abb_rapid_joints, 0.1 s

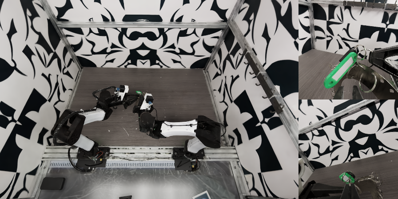R joints 72 83 45 44 66 15, 251 -3 283, 99 12 3, 12 -93 -35, 2. L joints -23 86 34 60 52 -11, 282 27 236, 21 -98 5, -97 -20 11, 13. Camera -189 -33 964, 53 -2 -85, 0 -100 2
T_ROB_R: MoveAbsJ [72.3,83.3,44.9,44.0,66.1,15.4], vmax, fine, tool0;
T_ROB_R: g_MoveTo 1.5;
T_ROB_L: MoveAbsJ [-23.4,85.8,33.6,59.7,52.4,-10.7], vmax, fine, tool0;
T_ROB_L: g_MoveTo 12.9;

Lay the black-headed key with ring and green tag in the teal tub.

T_ROB_R: MoveAbsJ [72.2,84.2,43.9,38.8,65.1,15.9], vmax, fine, tool0;
T_ROB_R: g_MoveTo 0.0;
T_ROB_L: MoveAbsJ [-23.3,84.4,34.3,65.8,54.2,-12.2], vmax, fine, tool0;
T_ROB_L: g_MoveTo 13.3;
